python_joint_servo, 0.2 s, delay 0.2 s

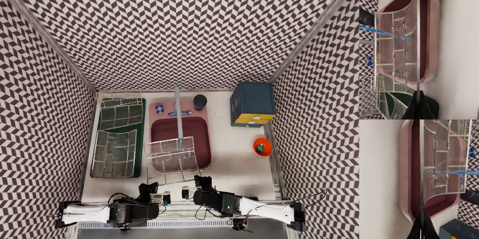R joints 79 61 49 -43 30 -32, 133 -55 179, 57 39 -72, 76 7 64, 2. L joints -90 40 45 -65 -37 15, 105 146 192, 59 -39 -71, -78 -8 -62, 2. Camera 89 27 1150, 35 0 -94, -1 -100 0
right.servo_j([1.387, 1.068, 0.850, -0.750, 0.522, -0.564])
right.gripper.move(0.002)
left.servo_j([-1.564, 0.697, 0.783, -1.134, -0.640, 0.260])
left.gripper.move(0.002)

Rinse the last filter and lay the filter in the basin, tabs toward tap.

right.servo_j([1.385, 0.824, 0.752, -0.965, 0.568, -0.486])
right.gripper.move(0.000)
left.servo_j([-1.407, 0.889, 0.778, -0.771, -0.472, 0.522])
left.gripper.move(0.000)
